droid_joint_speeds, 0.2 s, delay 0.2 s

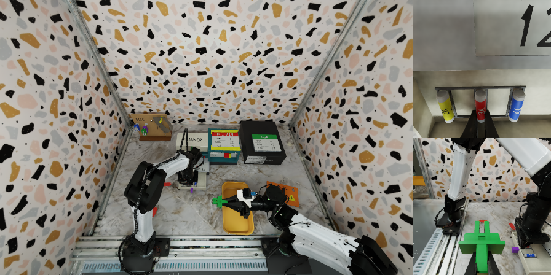R joints 41 52 14 34 -46 -3, 127 -29 211, 4 100 -5, 100 -4 0, 11. L joints -30 111 73 -54 2 -28, 288 135 24, -5 -1 -100, -2 -100 1, 9. Camera -100 59 905, 63 -2 -78, -1 -100 2

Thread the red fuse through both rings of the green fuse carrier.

[0.00, 0.00, 0.00, 0.00, 0.00, 0.00, 0.96, 0.01, -0.14, 0.30, -0.47, 0.00, 0.01, 0.98]
